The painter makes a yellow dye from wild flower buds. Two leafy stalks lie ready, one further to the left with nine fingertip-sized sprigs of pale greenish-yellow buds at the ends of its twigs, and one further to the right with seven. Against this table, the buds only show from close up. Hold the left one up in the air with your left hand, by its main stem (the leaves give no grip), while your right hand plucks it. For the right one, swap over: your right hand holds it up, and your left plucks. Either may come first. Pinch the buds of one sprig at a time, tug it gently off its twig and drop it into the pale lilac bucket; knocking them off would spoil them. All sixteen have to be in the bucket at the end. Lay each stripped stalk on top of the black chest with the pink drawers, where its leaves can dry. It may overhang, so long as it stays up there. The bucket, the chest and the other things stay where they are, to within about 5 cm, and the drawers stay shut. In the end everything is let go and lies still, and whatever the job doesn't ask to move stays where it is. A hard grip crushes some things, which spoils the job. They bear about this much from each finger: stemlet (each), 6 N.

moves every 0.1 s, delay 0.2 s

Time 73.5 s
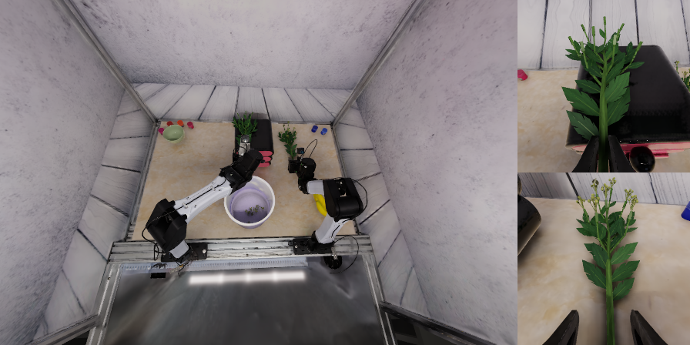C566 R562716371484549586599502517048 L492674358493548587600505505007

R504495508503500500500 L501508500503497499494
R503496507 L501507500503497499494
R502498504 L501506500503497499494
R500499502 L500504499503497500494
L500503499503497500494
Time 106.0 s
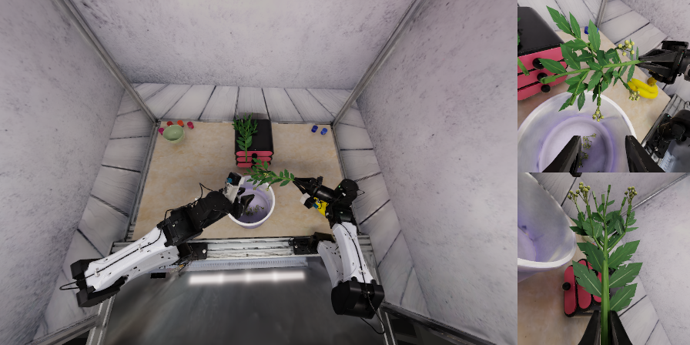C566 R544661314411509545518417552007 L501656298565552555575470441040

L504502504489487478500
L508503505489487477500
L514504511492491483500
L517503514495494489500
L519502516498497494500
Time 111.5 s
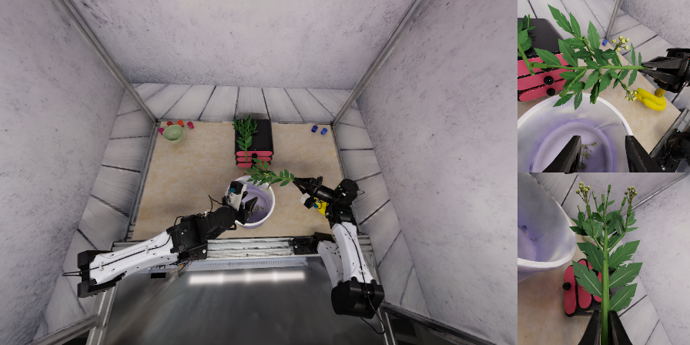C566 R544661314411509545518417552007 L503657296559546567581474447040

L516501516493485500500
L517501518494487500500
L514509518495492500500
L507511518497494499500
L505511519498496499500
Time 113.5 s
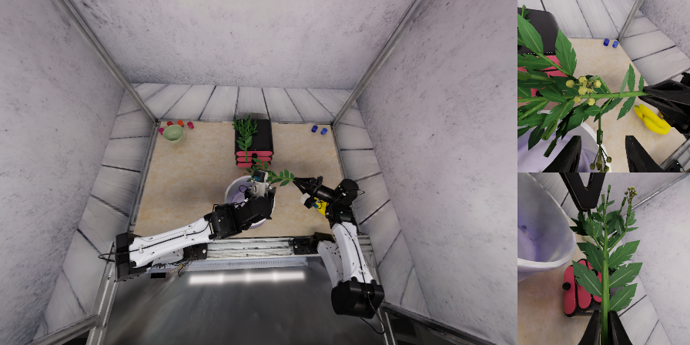C566 R544660314411509545518417552007 L520657305547552571588470464040

L502501500
hold
hold
hold
hold
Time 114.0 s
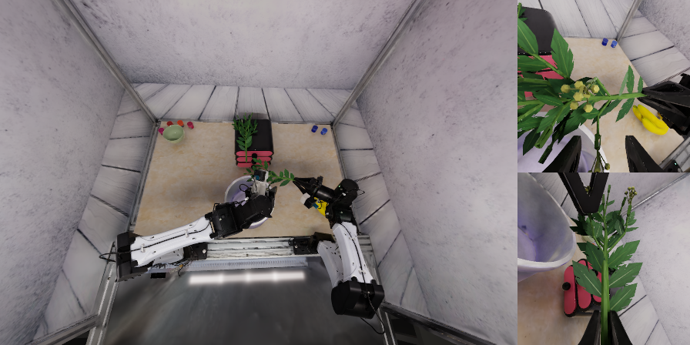C566 R544660314411509545518417552007 L521657306548552571588469464040

L497500501
L496501502
L496501502500499500469
L497501500500500500469
L497501499500500500483
L497501499
L498501498
L498501498
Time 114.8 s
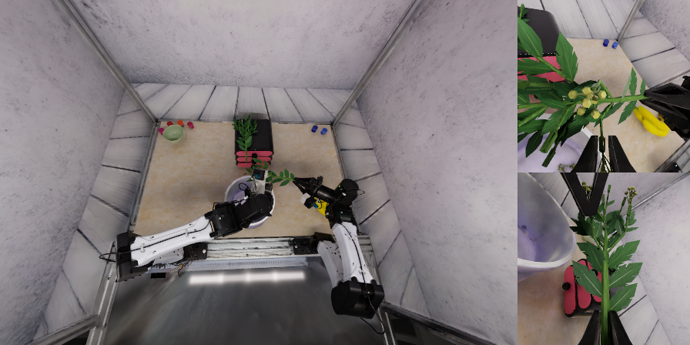C566 R544660314411509545518417552007 L520657307548552571588468464008

L494499493
L491497488
L485492479500502501500
L480489472
R501501502 L474493471501504504500
R502502504 L469498474502505506500
R501502502 L471508486502504508500
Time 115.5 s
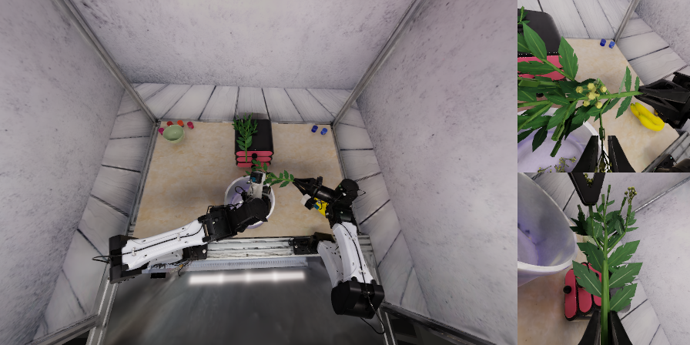C566 R543660313410509543517416552007 L518654301551551570586467461008

L478515493503504510500
L488517497502503509533
L494516497501503508533
L497511498500502506518
L497508498500501504500
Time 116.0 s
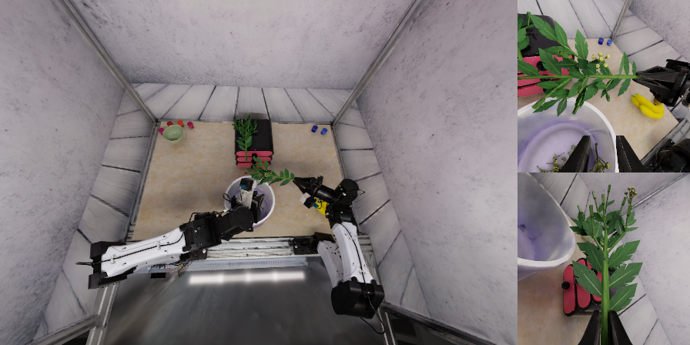C566 R544660314411509546518416552007 L511652296552550569585471456022

L496508498499501504500
L496508498499501504500
L497503502499502504500
L499498506500502503500
L502483516500505504500
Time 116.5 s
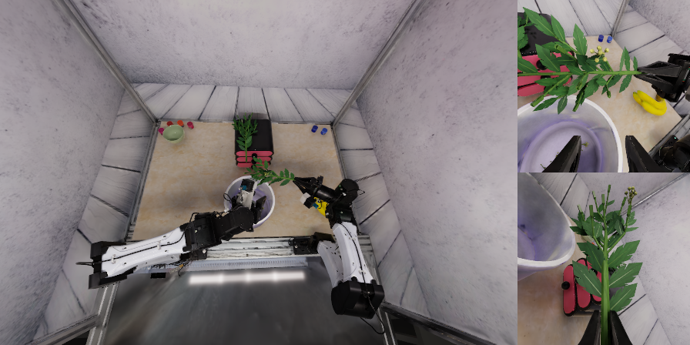C566 R544660314411509546518416552007 L510654296552551568585474455040

L506469523501509504500
L513458531501510503500
L518460532501511503500
L521481523500509504500
L520499514499508504500
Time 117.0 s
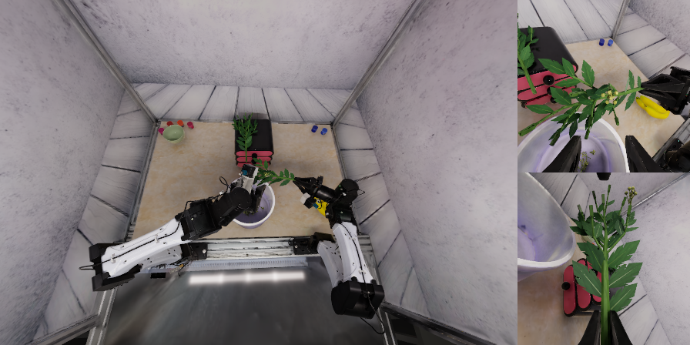C566 R544660314411509545518416552007 L509647304552553567585477452040

L517511507499506503500
L514507507499504501500
L513502508
L512498508
L512496508501500497500
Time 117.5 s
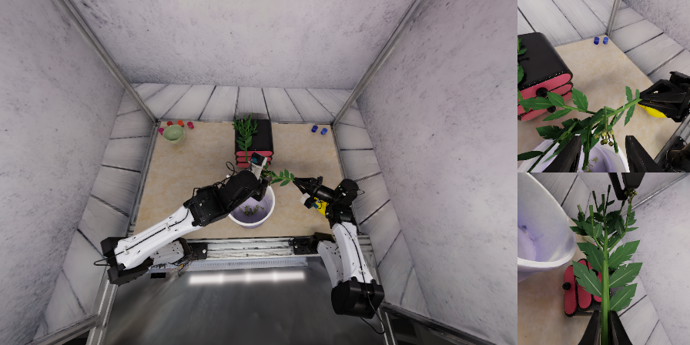C566 R544661314411509545518417552007 L515645311554557562582481446040

L512495509502500496500
L512494510502500496500
L512494509502500496500
L510494508502500497500
L509493506502500497500
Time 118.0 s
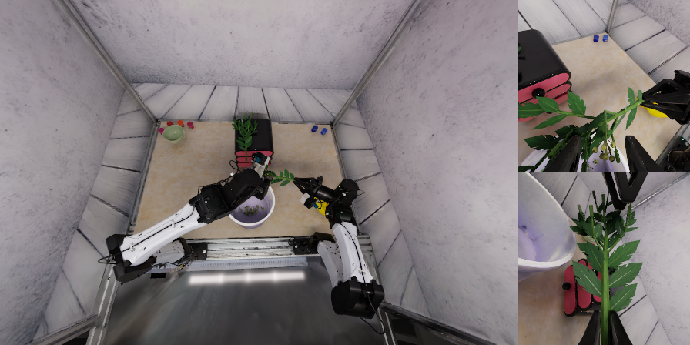C566 R544661314411509545518417552007 L517648313554558561582481445040

L507491505502500496500
L507490505502500496500
L507491505501500496500
L506491505501500497500
L506492504501500497500
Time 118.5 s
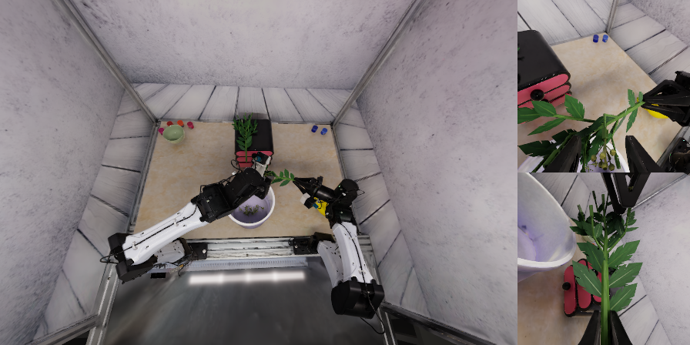C566 R544661314411509545518417552007 L518648314554558561581481445040

L504493502
L502496501
L501498500
hold
hold
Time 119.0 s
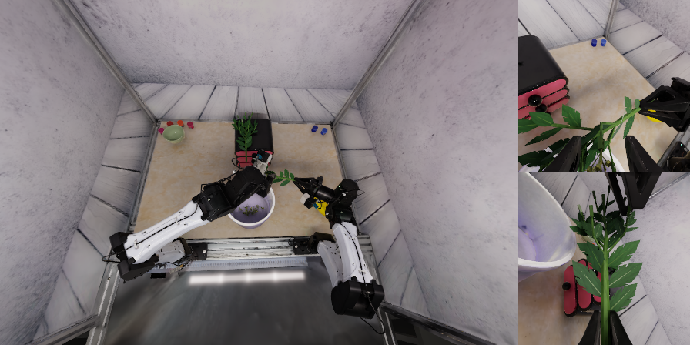C566 R544661314411509545518417552007 L519646315556556561581480445040

hold
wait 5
L500501500500499500469
L500501500500499500469
L500500500500499500483
hold
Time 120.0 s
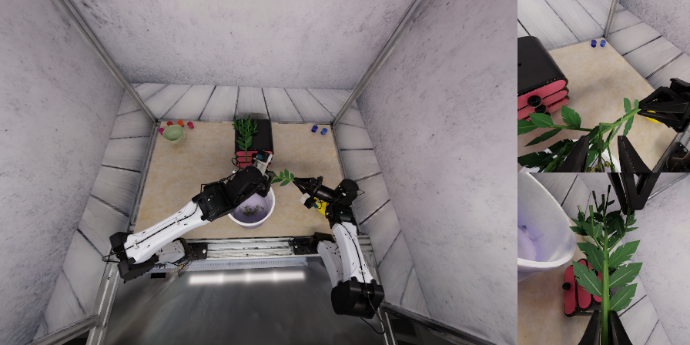C566 R544661314411509545518417552007 L519646315556556561581480445017

hold
hold
hold
L496497497
L493494495
L486488489
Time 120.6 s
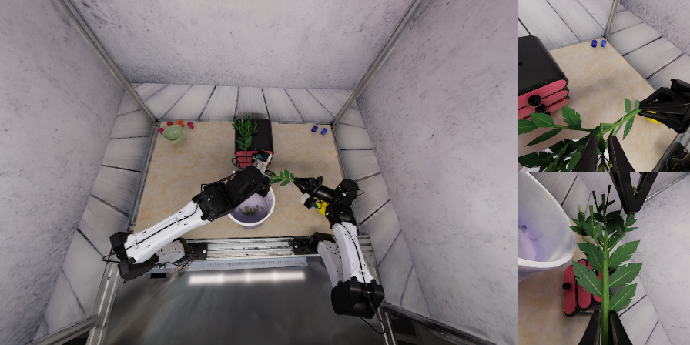C566 R544661314411509545518417552007 L519646315556556562581479445008

L480482482
L475478476
L472475472
R502501503 L474491471
R501501503 L479508472
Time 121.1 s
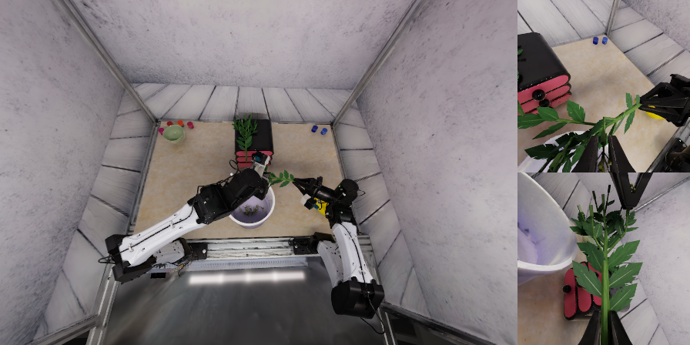C566 R543660313410509543517416552007 L517645312554557561582480446008

L486525477
L492532484
L496525489
L495517490
L495509491502499498500
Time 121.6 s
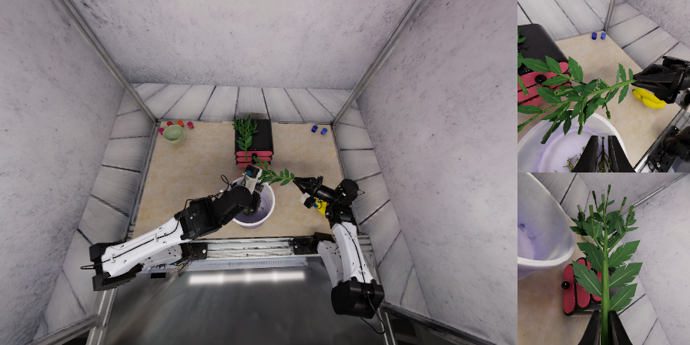C566 R544661314412509546518416552007 L511648302555557561581481445008

L495506492502499497500
L495506494
L495505495
L495506495
L495506494
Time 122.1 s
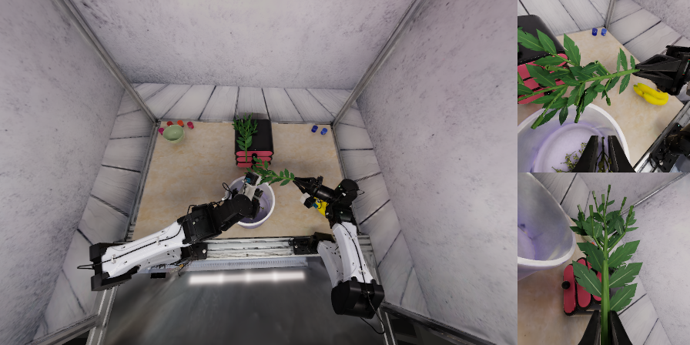C566 R544661314412510546518416552007 L511652299555556562581481445008

L495509493
L495508494
L495505496500500500533
L495503497500500499533
L496502498500500499518
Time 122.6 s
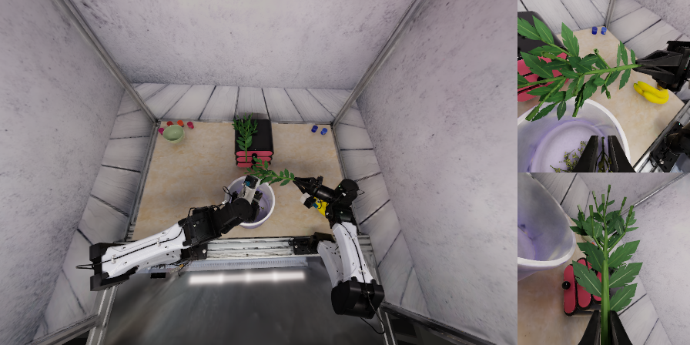C566 R544661314411510546518417552007 L511655297555556562582480446015

L496501498
L495502498
L496502498
L497502498
hold
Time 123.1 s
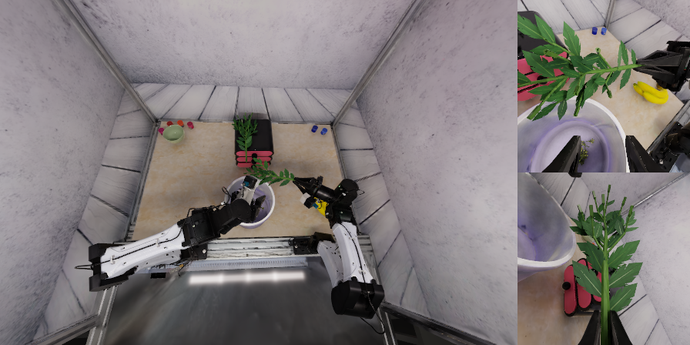C566 R544661314411509545518417552007 L510655297555555562581480446040

hold
hold
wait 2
R499499503500502501494 L495499499
R497499505498504502494 L490498498
R494500512496508504494 L476495495
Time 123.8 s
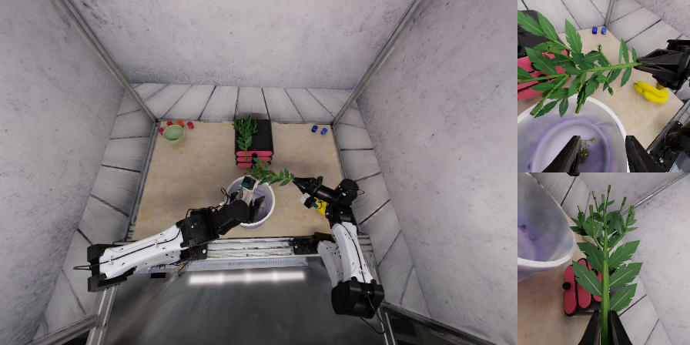C566 R544661314411509545518417553007 L509655297555555562581480446040

R492501518493512506494 L464494492
R495503517494512506494 L468497492
R498503520493514507494 L466499492499501503500
R498503522492516507494 L464503493499501505500
R496503522492516507494 L460507492498501507500
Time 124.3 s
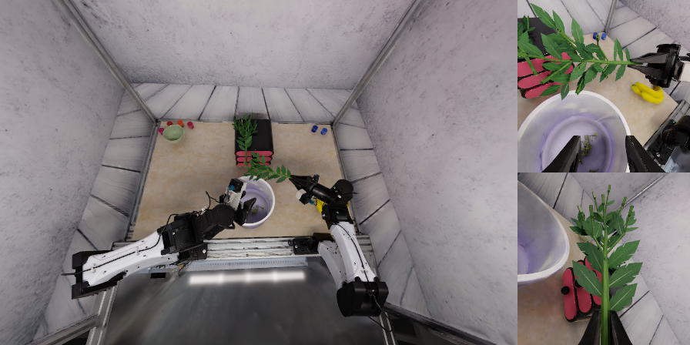C566 R540660317414508550525421557008 L501650293558551563580476445040

R497503523491518508494 L457503490498502506500
R499502525491519508494 L456502489498502506500
R499502524491519508494 L458505489498503507500
R499501527491521509494 L458506488498503507500
R498497529491523510494 L458506487498503507500
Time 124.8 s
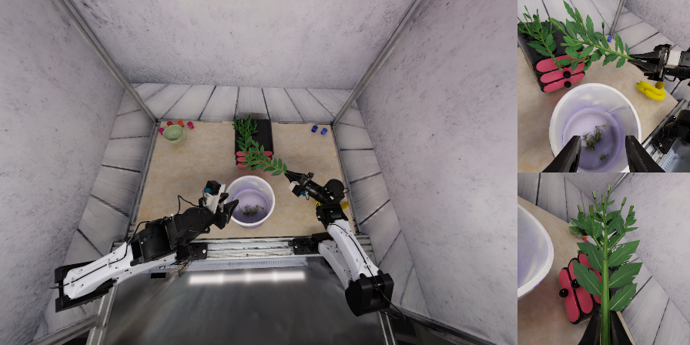C566 R535661323421510560538431562008 L485646290557550565581476447040

R501493524494519508494 L470506488498504507500
R502488526495521509494 L480506489497505507500
R502486528495523511494 L486504490497505506500
R496488530492524512494 L490500492498504504500
R497489531491525513494 L494497493499504502500
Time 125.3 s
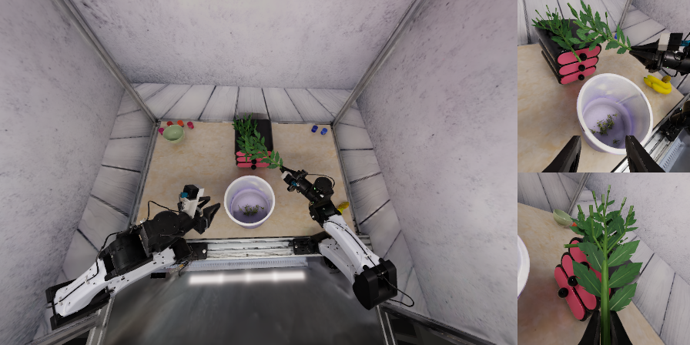C566 R532664330431514571553443563008 L471646287555552565582478448040

R500488532491527513494 L498497495500504501500
R502490531490527513494 L499497496500503501500
R502494530489527513494 L499496497
R501496529488527513494 L499497497
R500497527488527513494 L499497498
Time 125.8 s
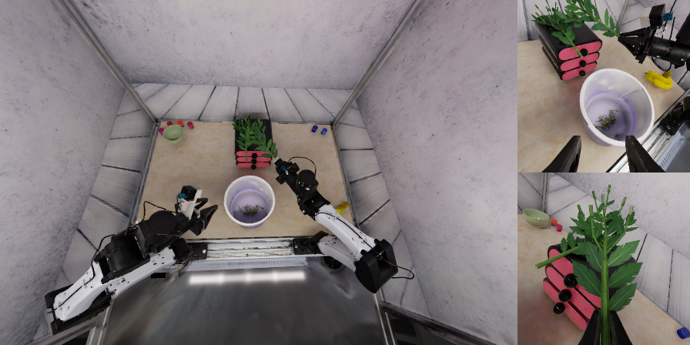C566 R525663340449520584574462555008 L469647286555554564582479447040

R500498526488526512494 L500498499
R500499526488526512494
R500501526487526512494
R499502525487526512494
R498504524486525511494
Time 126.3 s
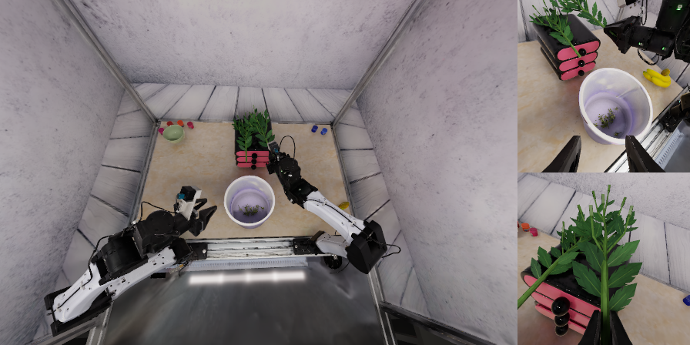C566 R521662351469530590591481537008 L469646285556554563581479445040

R497509522487524510494
R496513520487523509494
R501515511491517506494
R502519505494513503494
R504519500497509501494
